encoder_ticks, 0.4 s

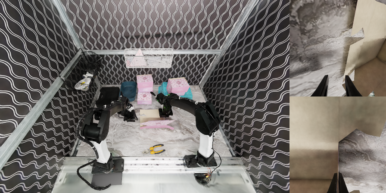R joints 32 115 87 -63 0 32, 313 -110 53, -4 -1 -100, -1 -100 1, 2. L joints -14 109 66 -43 34 -18, 309 132 40, -8 -55 -83, 7 -83 55, 30. Camera -60 72 799, 63 -3 -78, -5 -100 0
2414,3360,3034,1330,2047,2415,2,1884,3284,2799,1559,2434,1842,30

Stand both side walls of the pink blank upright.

2414,3360,3034,1330,2048,2415,0,1876,3282,2802,1618,2446,1844,30
